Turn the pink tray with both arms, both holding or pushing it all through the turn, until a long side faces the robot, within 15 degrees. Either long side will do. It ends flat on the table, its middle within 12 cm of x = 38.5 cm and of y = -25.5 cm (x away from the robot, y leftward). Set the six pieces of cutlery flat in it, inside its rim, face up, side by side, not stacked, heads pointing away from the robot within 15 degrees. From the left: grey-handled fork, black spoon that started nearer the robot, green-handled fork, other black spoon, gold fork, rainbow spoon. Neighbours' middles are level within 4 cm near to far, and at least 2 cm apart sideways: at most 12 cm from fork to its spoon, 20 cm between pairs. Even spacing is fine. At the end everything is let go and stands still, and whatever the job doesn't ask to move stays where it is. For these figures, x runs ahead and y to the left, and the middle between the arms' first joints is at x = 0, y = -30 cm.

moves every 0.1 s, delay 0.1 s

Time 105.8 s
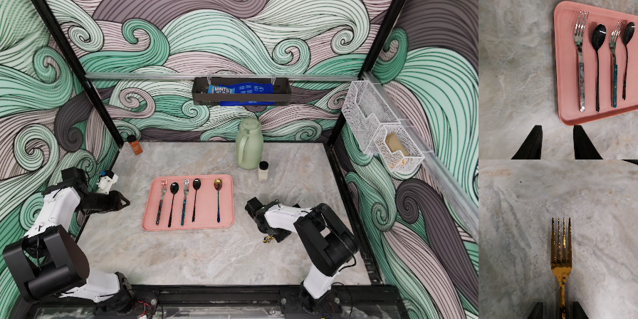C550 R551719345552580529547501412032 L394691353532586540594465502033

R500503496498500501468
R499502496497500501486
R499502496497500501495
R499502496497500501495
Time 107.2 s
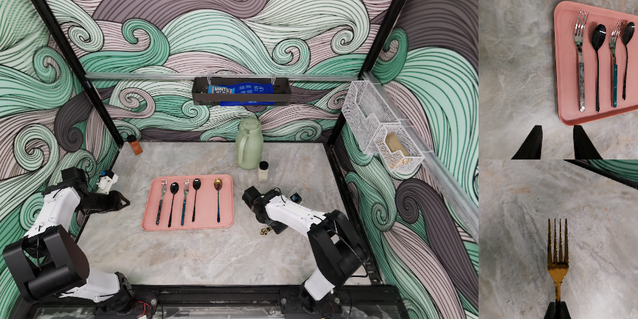C550 R546704347549582530551501414006 L394691353532586540594465502033

R457484516501482499495
R456487519502482500495
R454488520503482501495
R451488523504481502495
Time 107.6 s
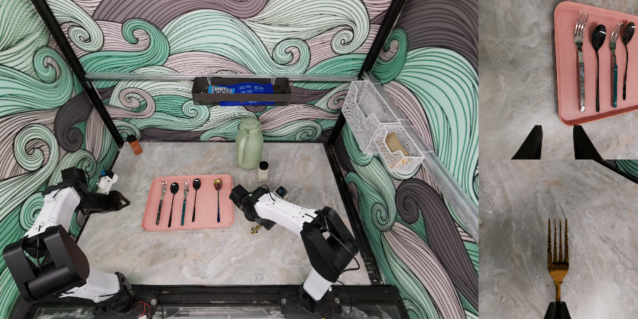C550 R534702350544582536565498424006 L394691353532586540594465502033

R448488525505481503495
R447488525505481504495
R446488525505481504495
R444488525505480504495
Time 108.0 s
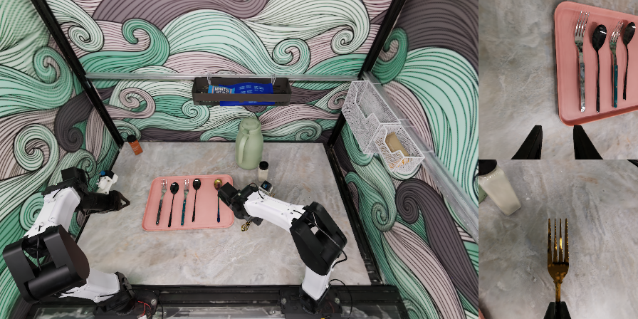C550 R521702356537582543577499436006 L393691353532586540594465502033

R444488525505480504495
R443487524505480505495
R443486524505480505495
R443486524505480505495
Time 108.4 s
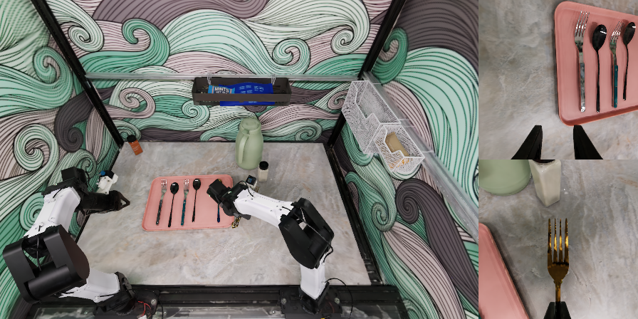C550 R508702362528583549587499451006 L393691353532586540594465502033

R441486524505480506495
R441486523505480506495
R441485522505480506495
R440484522505480506495
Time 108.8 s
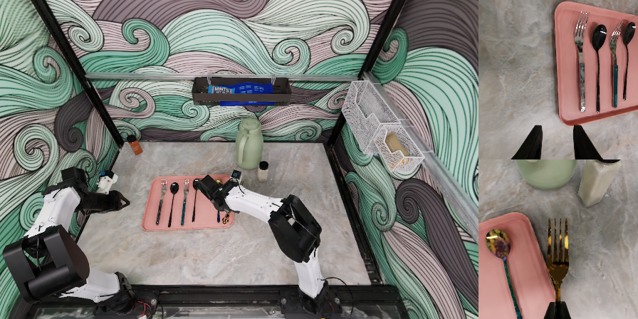C550 R495703368517583553594501467006 L393691353532586540594465502033

R438484522504479506495
R439485522504480506495
R442494519504481506495
R446503516504482506495
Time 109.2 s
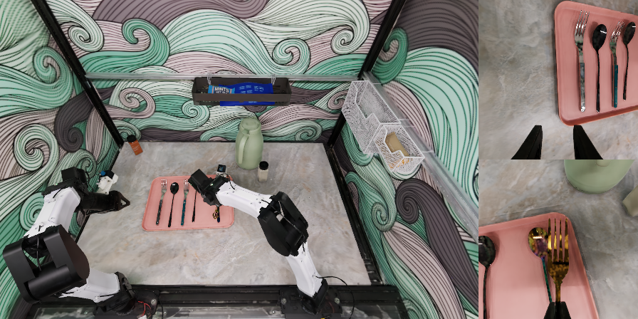C550 R481703374506584554599503484006 L393691353532586540594465502033

R450508514504483506495
R458502511505487506495
R465499509506491507495
R471495507507494508495
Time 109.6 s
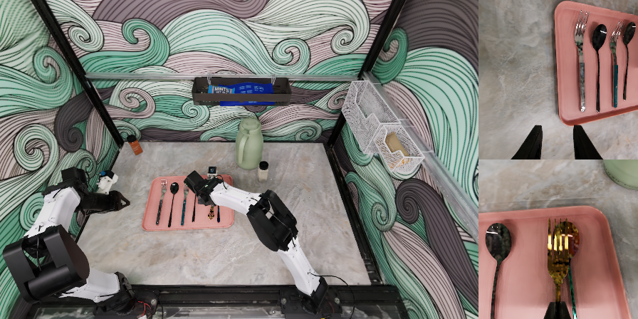C550 R473711376500585552600502496006 L393691353532586540594465502033

R474497507507495507495
R478502505505496506495
R480503502504497505495
R482502501504497505495
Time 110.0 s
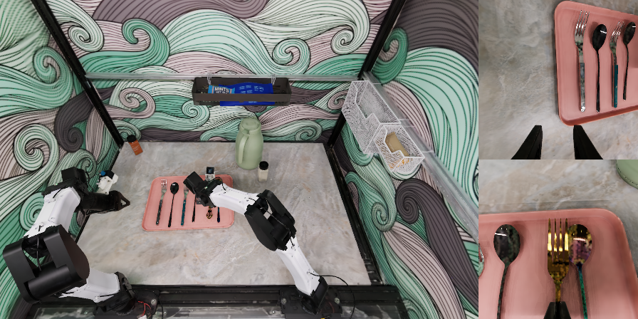C550 R471713378496584554600505499006 L393691353532586540594465502033

R483499502504498505495
R482498502504498505495
R482498502504498505495
R483500501504498505495
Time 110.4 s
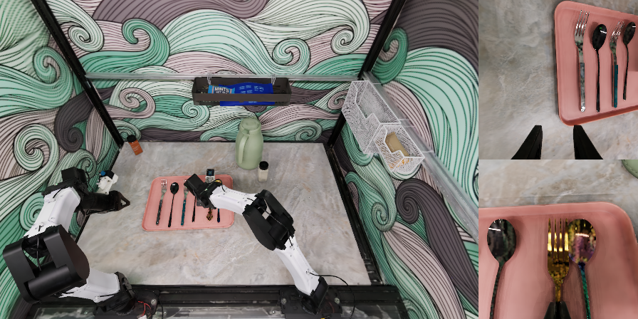C550 R471716378496584554600505499006 L393691353532586540594465502033

R484499501504498504495
R484497501504498504495
R484496501504498504495
R484496500503498504495
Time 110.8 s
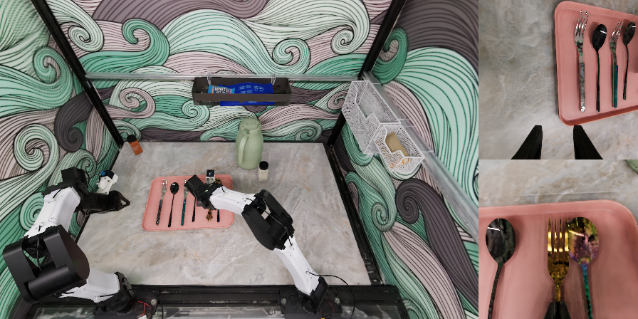C550 R470717378495584555600506499006 L393691353532586540594465502033

R485495500503498503495
R485495499503498503495
R485495499503498503495
R487495500503498503495
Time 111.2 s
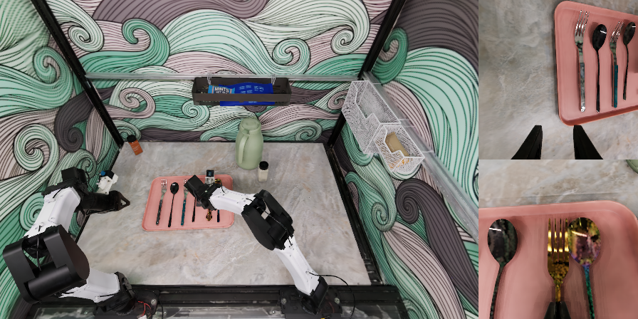C550 R469718378495583555600507500006 L393691353532586540594465502033

R490495500502499503495
R494495502
R497495503
R498495503
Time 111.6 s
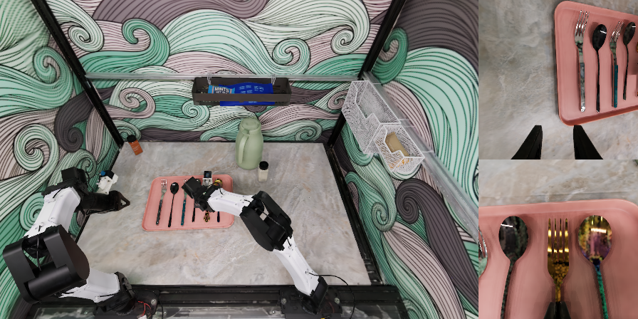C550 R467718377493582556600508502006 L393691353532586540594465502033

R498495503
R498496503
R499496502
R500498502
hold
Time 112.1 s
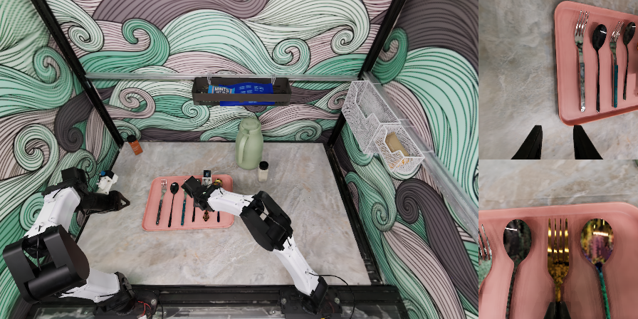C550 R466717378492582557600509502006 L393691353532586540594465502033

hold
R501488501500500500528
R501478500500500500528
R502467500500500500520
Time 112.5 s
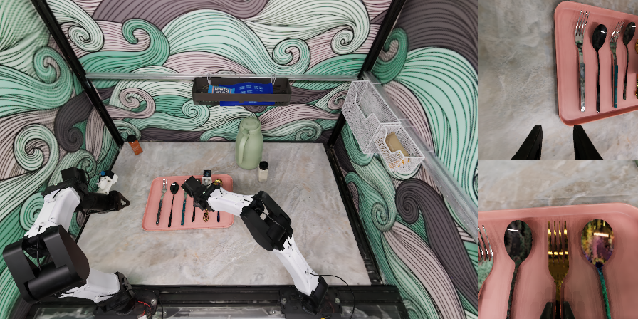C550 R466716378491582557600510502022 L393691353532586540594465502033

R505461497
R512455493
R517449489499500498500
R527452483499500497500
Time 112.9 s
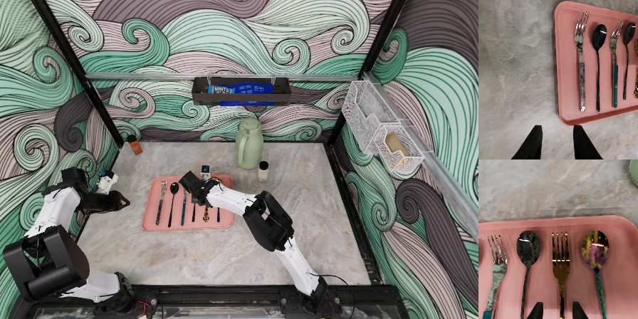C550 R465708378491582557600509502032 L393691353532586540594465502033

R534459478499500497500
R538471477499500496500
R544484474498501494500
R546492474498501493500
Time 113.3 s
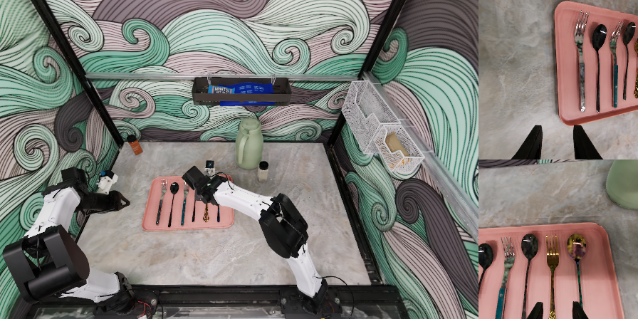C550 R472696373490581558599510502032 L393691353532586540594465502033

R549494474498501493500
R550491475499501493500
R549488477500501494500
R547489478500501494500
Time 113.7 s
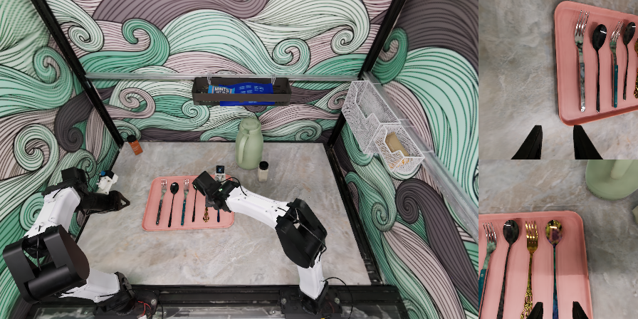C550 R484695365494583556600506502032 L393691353532586540594465502033

R537492484500501494500
R534495486500501494500
R531497487500501494500
R532499485500501494500
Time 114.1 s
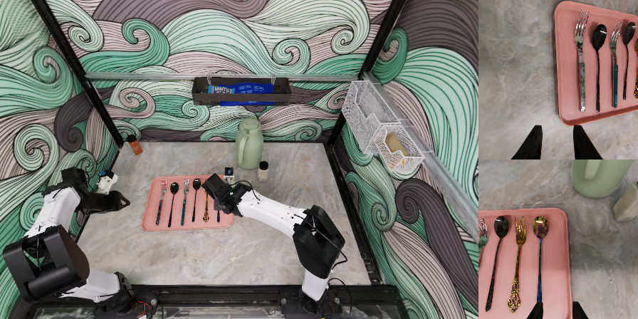C550 R492692361495583556600505501032 L393691353532586540594465502033

R529496488500501494500
R527496490500501495500
R525497491500501495500
R525499491500501495500
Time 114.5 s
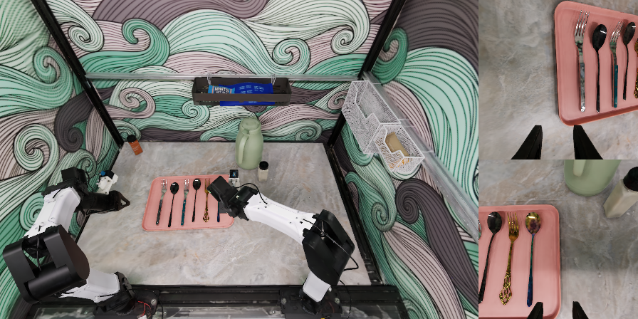C550 R496691358496583556600504501032 L393691353532586540594465502033

R523499491500501495500
R523499491500501495500
R522499491500501495500
R520500493500502495500
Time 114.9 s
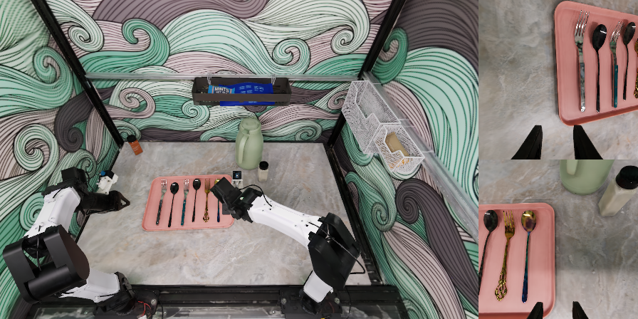C550 R499690357496583556600503501032 L393691353532586540594465502033

R518500495500502495500
R516501495500501495500
R516501495500501495500
R516501495500501495500
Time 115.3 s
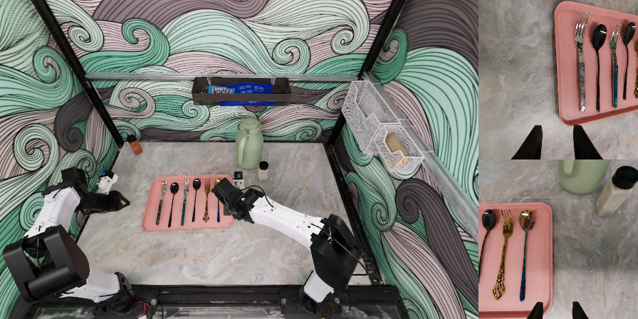C550 R500690356497583556600503501032 L393691353532586540594465502033

R515501496500501495500
R513500497500501496500
R508499498
R505500499
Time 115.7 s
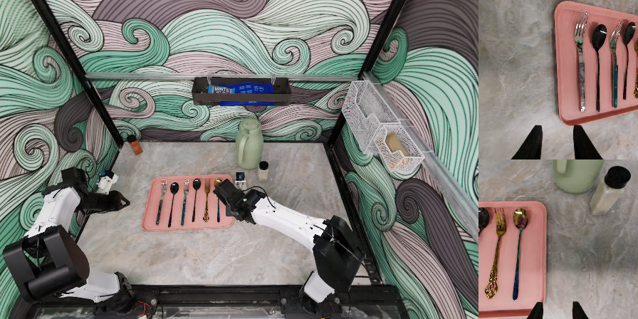C550 R503690355500583556600500500032 L393691353532586540594465502033

R502501499
hold
hold
hold
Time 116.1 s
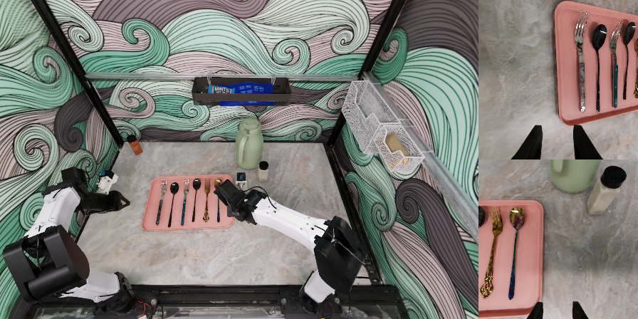C550 R504690355501583556600498500032 L393691353532586540594465502033

hold
hold
hold
hold
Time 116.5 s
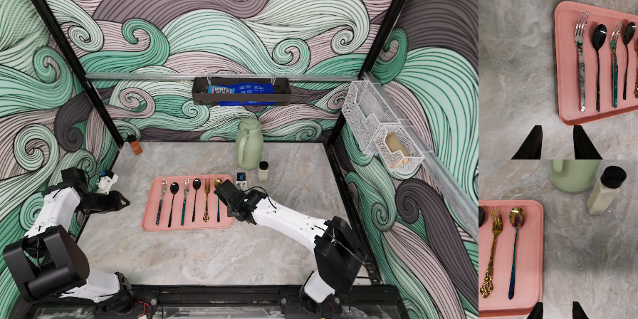C550 R504690355501583556600498500032 L393691353532586540594465502033

hold
hold
hold
hold
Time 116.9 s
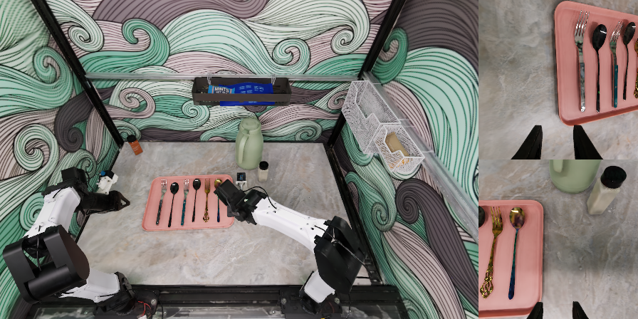C550 R504690355501583556600498500032 L393691353532586540594465502033

hold
hold
hold
hold
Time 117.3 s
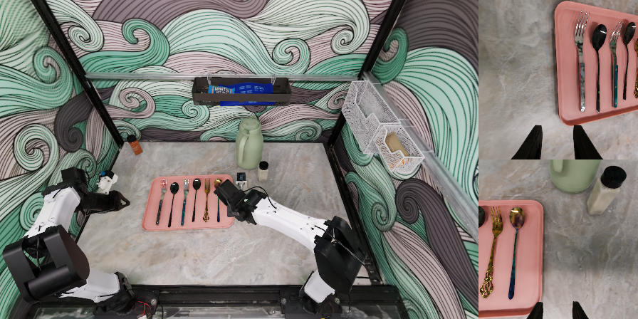C550 R504690355501583556600498500032 L393691353532586540594465502033

done
